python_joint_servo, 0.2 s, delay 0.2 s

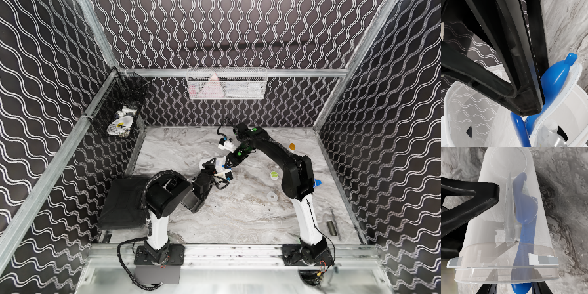R joints 30 131 120 -68 -32 -16, 376 19 115, -13 54 -83, 72 -52 -45, 31. L joints -36 111 31 71 -15 61, 388 75 96, 92 -36 -16, -30 -37 -88, 76. Camera -126 58 886, 63 0 -78, 0 -100 0
right.servo_j([0.530, 2.292, 2.099, -1.183, -0.556, -0.272])
right.gripper.move(0.031)
left.servo_j([-0.630, 1.940, 0.537, 1.240, -0.256, 1.061])
left.gripper.move(0.076)

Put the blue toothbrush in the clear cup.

right.servo_j([0.510, 2.221, 2.025, -1.192, -0.556, -0.314])
left.gripper.move(0.069)
